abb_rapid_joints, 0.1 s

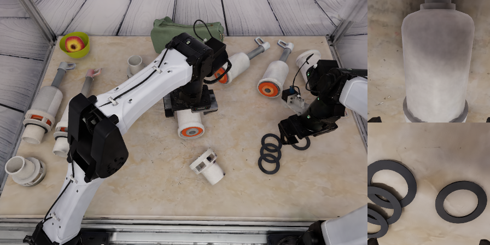R joints -2 98 67 -61 0 -23, 292 -318 70, -3 0 -100, 34 -94 -1, 85. L joints -42 137 133 -86 -1 -52, 348 -2 103, 3 2 -100, 17 -99 -1, 85. Camera 5 1 695, 47 2 -88, 1 -100 -1
T_ROB_R: MoveAbsJ [-2.1,98.0,67.1,-61.1,0.4,-22.5], vmax, fine, tool0;
T_ROB_R: g_MoveTo 85.0;
T_ROB_L: MoveAbsJ [-42.0,137.3,133.0,-85.7,-1.3,-51.7], vmax, fine, tool0;
T_ROB_L: g_MoveTo 84.6;

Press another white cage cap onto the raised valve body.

T_ROB_R: MoveAbsJ [11.7,99.0,73.4,-61.7,0.0,-2.0], vmax, fine, tool0;
T_ROB_R: g_MoveTo 85.6;
T_ROB_L: MoveAbsJ [-39.1,121.5,113.6,-68.2,-5.2,-39.7], vmax, fine, tool0;
T_ROB_L: g_MoveTo 79.0;
